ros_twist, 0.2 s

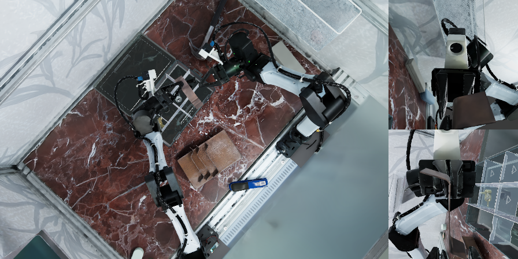R 402 -170 171, 33 92 -19, 19 -26 -95, 24. L 458 -114 172, -19 -97 15, -20 18 96, 3. Camera 265 17 1157, 5 -5 -100, -74 -67 0

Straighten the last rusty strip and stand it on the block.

right_twist: {linear: {x: 0.078, y: -0.080, z: -0.064}, angular: {x: -0.30, y: 0.18, z: -0.41}}
right_gripper: {position: 0.037}
left_twist: {linear: {x: -0.046, y: 0.031, z: -0.038}, angular: {x: 0.35, y: 0.00, z: 0.30}}
left_gripper: {position: 0.000}
